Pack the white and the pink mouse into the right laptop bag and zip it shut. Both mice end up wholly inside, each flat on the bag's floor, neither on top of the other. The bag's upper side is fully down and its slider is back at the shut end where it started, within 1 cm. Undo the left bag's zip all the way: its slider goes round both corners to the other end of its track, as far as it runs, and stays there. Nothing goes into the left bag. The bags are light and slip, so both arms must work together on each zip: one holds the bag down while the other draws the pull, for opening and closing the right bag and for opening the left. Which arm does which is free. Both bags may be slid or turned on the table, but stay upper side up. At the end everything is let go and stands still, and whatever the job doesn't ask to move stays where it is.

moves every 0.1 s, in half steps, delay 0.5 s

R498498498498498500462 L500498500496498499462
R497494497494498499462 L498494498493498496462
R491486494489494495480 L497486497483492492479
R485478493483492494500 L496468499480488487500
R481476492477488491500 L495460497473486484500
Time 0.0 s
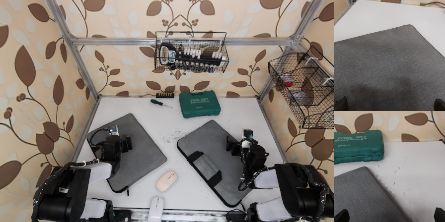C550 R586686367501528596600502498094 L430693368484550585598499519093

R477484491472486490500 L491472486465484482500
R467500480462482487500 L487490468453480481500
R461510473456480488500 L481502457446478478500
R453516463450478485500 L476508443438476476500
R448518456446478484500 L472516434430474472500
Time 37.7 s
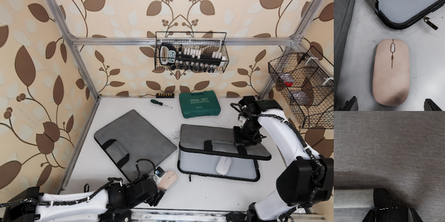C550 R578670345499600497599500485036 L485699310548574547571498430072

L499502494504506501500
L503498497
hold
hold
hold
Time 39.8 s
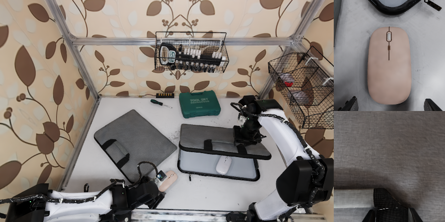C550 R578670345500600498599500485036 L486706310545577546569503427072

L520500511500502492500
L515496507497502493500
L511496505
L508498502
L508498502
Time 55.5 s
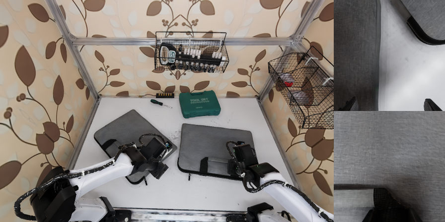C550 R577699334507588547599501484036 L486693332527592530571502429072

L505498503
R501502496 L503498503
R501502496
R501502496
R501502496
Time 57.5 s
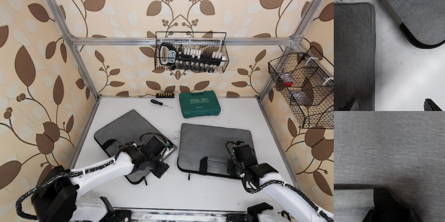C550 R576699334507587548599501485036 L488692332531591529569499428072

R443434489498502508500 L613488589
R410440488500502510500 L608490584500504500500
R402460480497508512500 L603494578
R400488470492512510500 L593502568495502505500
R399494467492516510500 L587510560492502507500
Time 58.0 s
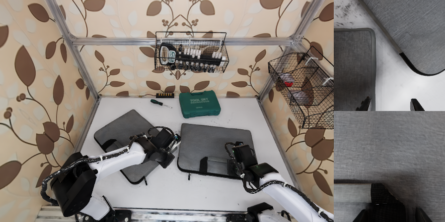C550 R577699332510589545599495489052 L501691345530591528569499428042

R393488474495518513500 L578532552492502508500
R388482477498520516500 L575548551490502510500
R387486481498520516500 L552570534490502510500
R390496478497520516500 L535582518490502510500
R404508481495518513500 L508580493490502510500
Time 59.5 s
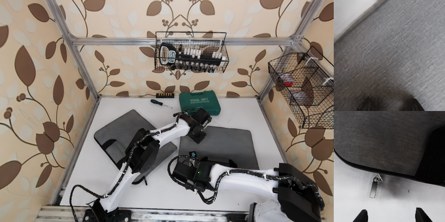C550 R527698318505593536599492507052 L537702376531591528568500427041

R477492501499512514500 L415664411457502548500
R480494500497510512500 L417664412457502546500
R486498499498508510500 L417664412457502546500
R492502498497506505500 L417664412457502546500
L415664411457502548500
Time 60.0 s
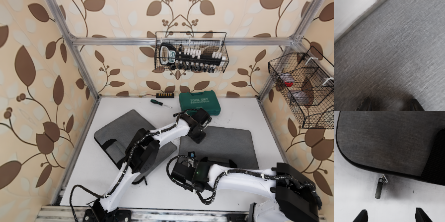C550 R526698318504593536600493505052 L537703376531591528568500427041

L417664412457502546500
L417664412457502546500
L417664412457500546500
L415664411457502548500
R500506510500508498486 L408664408454500549500
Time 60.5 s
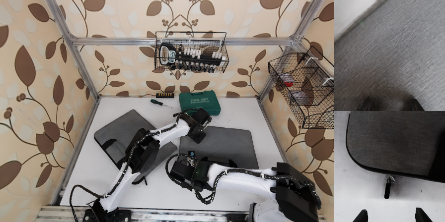C550 R523698318501594535600499500052 L537703375531591528568500427041

R496514518500520498486 L399666404451500555500
R498532520500524498493 L394672398449500556500
R502546521502526498500 L389678393446500558500
R508546518504520501500 L384684388444500559500
R511542515504514501500 L379690383441500563500
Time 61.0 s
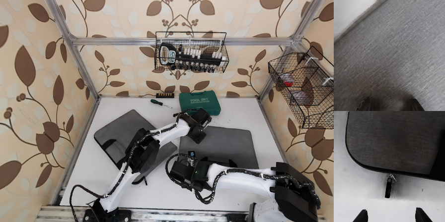C550 R523698318501594535600499500046 L537703375531591528568500427041

R514534509504508499500 L373694380441500565500
R519528506503504497500 L368698374438502566500
R519520506503504495500 L368698374438502566500
R521516505501504494500 L370696377438502566500
R521514505502504492500 L370696377440502567500
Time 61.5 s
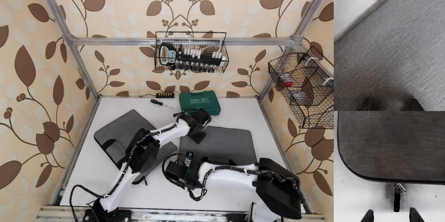C550 R520705320503594534599501489039 L537703375531591528568500427041

R524512503502504492500 L370696377440502567500
R524510503502504492500 L370696377440502567500
R523510505502502492500 L372696375438502566500
R521508505501502494500 L372694375438502566500
R518506504501502494500 L372694375440502567500
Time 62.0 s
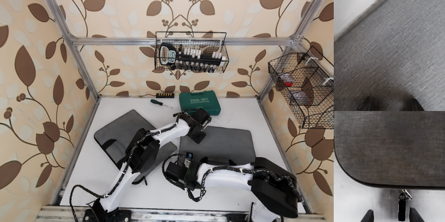C550 R519707321503594534599502488039 L537703375531591527568499427041

R510502502 L372694377440502567500
L370696377440502567500
L372694375440502567500
L372694375440502567500
R502500498500498500462 L365696380442500569500
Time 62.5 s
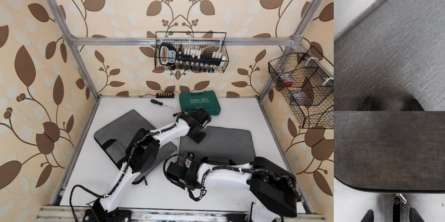C550 R522708321505594534599500486039 L537703375531591527568499427041

R500500498500500500462 L357696386441498571500
R500500498500500500484 L350696391443496573500
R500498498500500500494 L343696395445496574500
R513502495500498500494 L339696396446494576500
R526506494500496500494 L333696401448494578500
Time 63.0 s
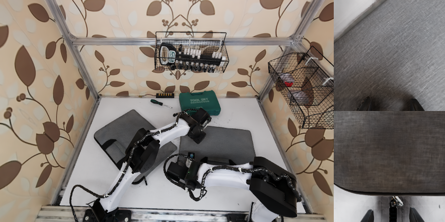C550 R522708321506593535599499486017 L537703375531591527568499427041

R556508486500492500494 L333696401448494578500
R580510481498488498494 L333696401448494578500
R595510478496484499494 L332696399446494578500
R598510475494482499494 L332698399445494580500
R598508473494480499494 L328700396445494580500
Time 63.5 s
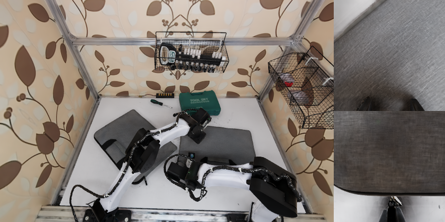C550 R523708321505593536599500486008 L537703375531591527568499427041

R596508472494478499494 L327702394445494582500
R598508473492478498494 L324706391442494583500
R598508473492478498494 L320708388442494585500
R599508471492478498494 L319710386440494585500
R601508469492480498494 L319710386440494585500
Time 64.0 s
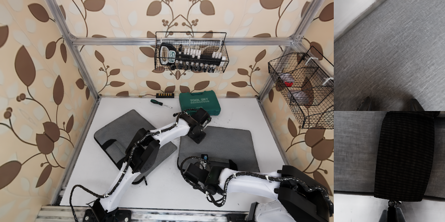C550 R541708319503592538600500494007 L537703375531591527568498427041

R597508468492480498494 L319710386440494585500
R591508469493478496494 L319710386440496585500
R578508470491474496494 L319710386440496585500
R563506473492470498494 L319710386440496585500
R553506473492468498494 L319710386440496585500
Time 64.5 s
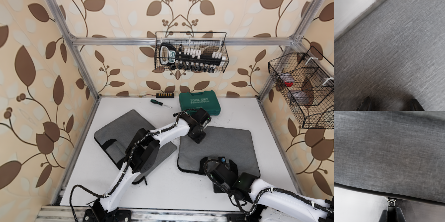C550 R562708317498592539600501504007 L537703375531591527569498427041

R544506475494466501494 L319710386440496585500
R538506476496462501494 L319710386440496585500
R538504478498460502494 L319710386440496585500
R537504480498458500494 L319710386440496585500
R535502481498454500494 L319710386440496585500
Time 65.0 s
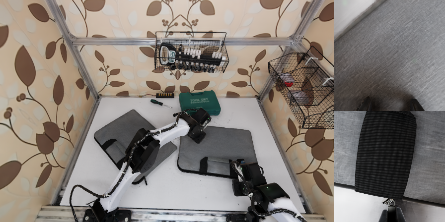C550 R581708314499592539600500504008 L537703375531591527569498427041

R529502482498452500494 L321710384440496585500
R527502481498452500494 L321710382440496585500
R522502482498452500494 L326710379439498583500
R522502484498454500494 L329710376439498583500
R523504489498454500494 L333710375437498580500
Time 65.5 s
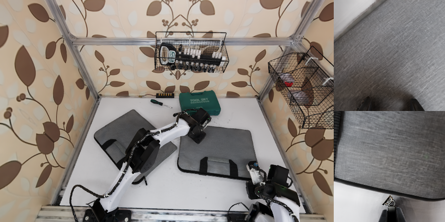C550 R594708311496592538599500511008 L537703375531591527569498427041

R526502492498458498494 L336710371437500580500
R530502496498460498494 L340710370437500580500
R531502499498462498494 L343710369437500578500
R532502505498462498494 L346710365436502578500
R537502508498466498494 L350710364436502576500
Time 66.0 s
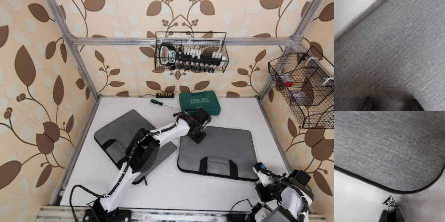C550 R602708311488592537595500531008 L537703375531591527569498427041

R536502514497468495494 L353710361434504575500
R533502518497468495494 L355710361434504573500
R528506521497470497494 L355710361434504573500
R525506524497470497494 L355710361434504573500
R520506529497470497494 L355710361434504573500
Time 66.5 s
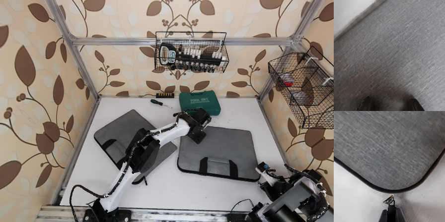C550 R608708313479592534585500552008 L537703375531591526569498427041

R517506533497470497494 L354710363434504573500
R513506536497472497494 L354710363434504573500
R508506537497472497494 L354710363434504573500
R505506540497474497494 L354710363434504573500
R505506542497472497494 L354710363434504573500
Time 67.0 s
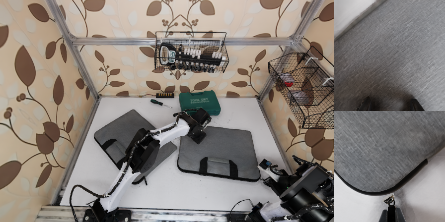C550 R612708318473591530574500568007 L537703375531591526569498427041

R505506542497476497494 L355710361434504573500
R507506541498480498494 L355710361434504573500
R505506532498486498494 L355710361434504573500
R506506536500492498494 L355710361434504573500
R503506531 L353710361434504575500
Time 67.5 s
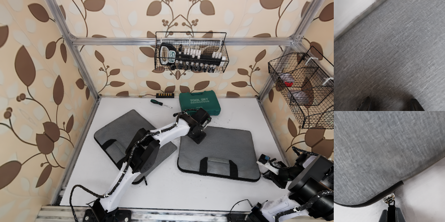C550 R614708326468591525562500579008 L537703375531591526569498427041

R502506527 L353710361434504575500
R501506523 L353710359434504575500
R501506523 L353710359434504575500
R501506523 L353710359434504575500
R499506522 L353710359434504575500
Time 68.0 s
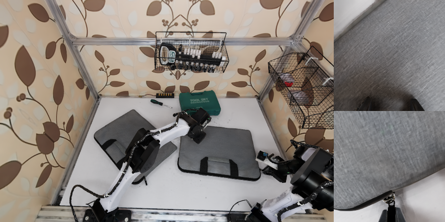C550 R615708330467592519554501584008 L537703376532591527569497427041

R499506522 L353710359434504575500
R501506523 L353710359434504575500
R499502512502500500534 L365692370440504569500
R500500500500500500534 L375676380445504564500
R506472493500500502523 L402636406456502550500
R510442490 L431596431467502536500
R495400497514500501500 L458554458481502522500
R480366508528500494500 L484518482492500510500
R420382517531500501500 L484478482492496508500
R371414527528500510500 L484438482495492505500
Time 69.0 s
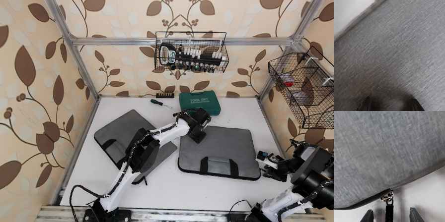C550 R616709329469594517553502585040 L537703376532591527569497427041

R331458532519500525500 L456428457492476507500
R319482531513506534500 L431422433491460504500
R331482540513512532500 L405438403488450506500
R336480545515516532500 L394454394491446504500
R337476550517518533500 L389476393493442503500
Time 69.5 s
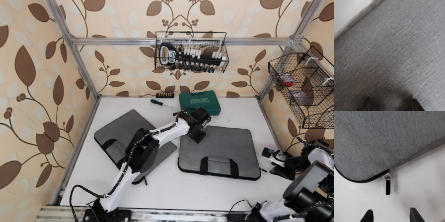C550 R612691329478594528552487584040 L536700375530592526569497428041

R339476550517520533500 L386490397493438503500
R341474553515520532500 L387494399496434501500
R344474557516522530500 L389488401496434499500
R346472564514524528500 L387488399498434500500
R345476568510524527500 L381490398496434501500
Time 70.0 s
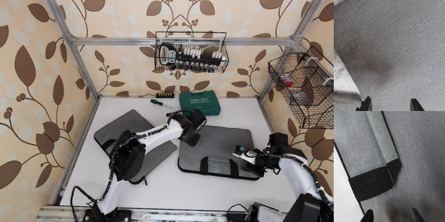C550 R578691332467590529549490586040 L520691358520595526585497448041

R347474579509522525500 L374496392493432505500
R343460590511522523500 L369502389492432508500
R336446601515518524500 L371522391490434510500
R333446598515516526500 L373540398489436512500
R334454590511514525500 L390552416491442512500
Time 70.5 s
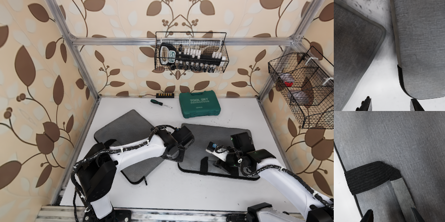C550 R548693337460586532552492585040 L500689337510596528598495481041

R334458582509512523500 L407554432493450513500
R333460578507510522500 L431542452495462511500
R332460573505508522500 L446530467498472510500
R335464570504508519500 L461516481501482506500
R339470562500508516500 L468510487501488506500
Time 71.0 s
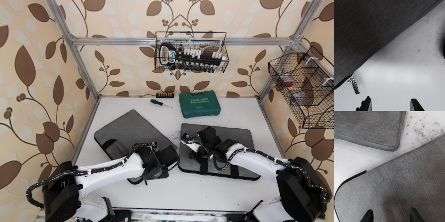C550 R520693350459584536558494581040 L480692318500597524598496517041

R357486546496506509500 L474506490501494506500
R374502533489504504500 L474506490500496508500
R399516521484504497500 L474506490500498508500
R415526512481504492500 L474506490500498508500
R443540500485502493500 L475504490500498508500
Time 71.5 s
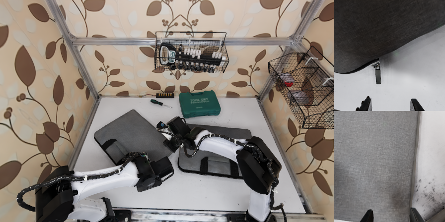C550 R489691365456581540562496578040 L474697312495598521594497533041

R461550489487500495500 L481502494500500508500
R482556482491498496500 L487502495499500506500
R482548488494498501500 L491502496
R497558477489498495500 L495502497
R520586457481498485500
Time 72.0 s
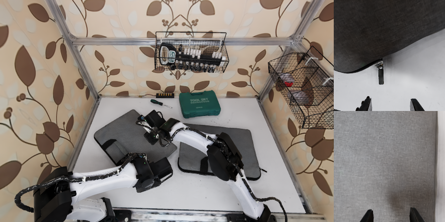C550 R469695374460584537565497576040 L473698312494597522594498534041

R537616443473498475500
R555644428465498465500
R565660420460498458500
R575676410455496453500
R580680409454496451500
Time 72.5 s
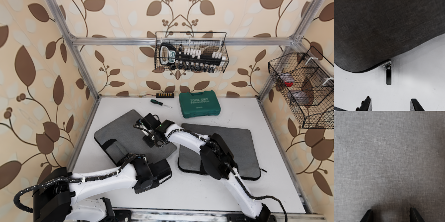C550 R470702372464587534565498576040 L471698311491597522594501534041

R583684406454496451500
R583684406454496451500
R583684406454496451500
R583682406454496451500
R583684406454496451500
